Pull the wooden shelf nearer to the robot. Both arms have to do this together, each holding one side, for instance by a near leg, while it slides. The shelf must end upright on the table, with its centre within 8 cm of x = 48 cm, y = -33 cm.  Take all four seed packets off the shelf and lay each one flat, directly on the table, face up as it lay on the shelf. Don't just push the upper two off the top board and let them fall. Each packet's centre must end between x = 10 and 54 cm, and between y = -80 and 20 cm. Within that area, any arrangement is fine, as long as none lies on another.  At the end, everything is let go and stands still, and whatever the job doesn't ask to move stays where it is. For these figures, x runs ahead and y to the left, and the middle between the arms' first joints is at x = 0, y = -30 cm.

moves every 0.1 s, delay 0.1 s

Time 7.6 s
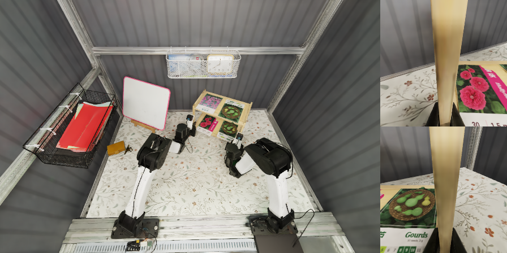C551 R573685375545517588589501454009 L503683408543517589590501456009

R494492498500495501500 L487493487500495500500
R489493497500492501500 L478493476500491500500
R484493497500489501500 L471493468500489501500
R480492498501487500500 L467493465500486501500
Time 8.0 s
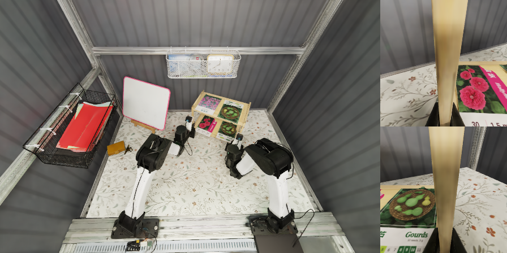C551 R571685375540517590591502459009 L500683404539516591592501460009

R479492499501487500500 L466492464500486501500
R484492499501490500500 L473492472500488500500
R482492500501489500500 L473492471501488500500
R481492500501488500500 L472491469501487500500
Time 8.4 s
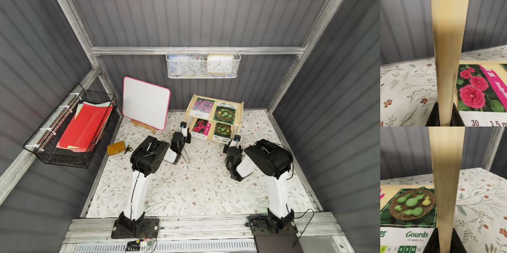C551 R565685374529517594596502471009 L491683394527517595596501472009

R482492499501489501500 L474491471501488501500
R480493500501489501500 L473491469501487501500
R480493500501489501500 L473490470502487501500
R481492500501490501500 L475491472502489501500
